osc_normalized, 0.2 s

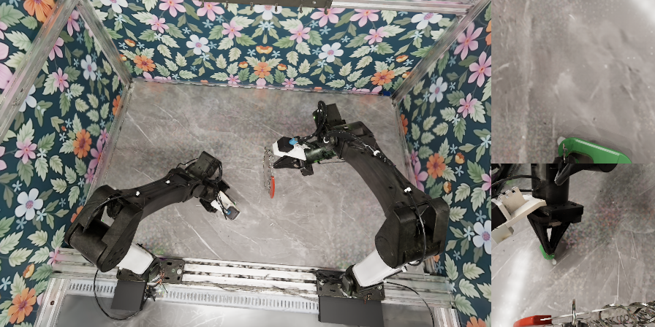R 304 -61 200, -15 80 -58, 98 17 -1, 1. L 228 84 36, -3 -56 -83, -76 56 -34, 2. Camera -2 16 884, 41 2 -91, 7 -100 0

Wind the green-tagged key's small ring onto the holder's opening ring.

[0.000, 0.000, 0.000, 0.000, 0.000, 0.000, 1.00, 0.001, 0.010, 0.211, -0.089, -0.123, 0.128, 1.00]
